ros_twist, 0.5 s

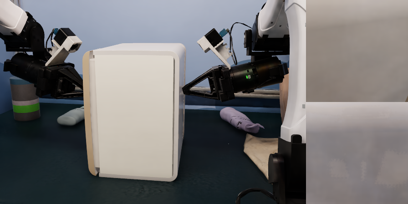R 287 -124 172, -9 97 -24, 100 8 -5, 0. L 223 90 173, -22 -94 -26, -98 22 1, 0. Camera -396 -180 314, 95 19 -24, 20 -98 0

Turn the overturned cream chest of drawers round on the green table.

right_twist: {linear: {x: -0.009, y: 0.023, z: 0.018}, angular: {x: 0.09, y: 0.00, z: 0.05}}
right_gripper: {position: 0.000}
left_twist: {linear: {x: -0.003, y: -0.018, z: 0.021}, angular: {x: -0.11, y: -0.05, z: -0.06}}
left_gripper: {position: 0.000}
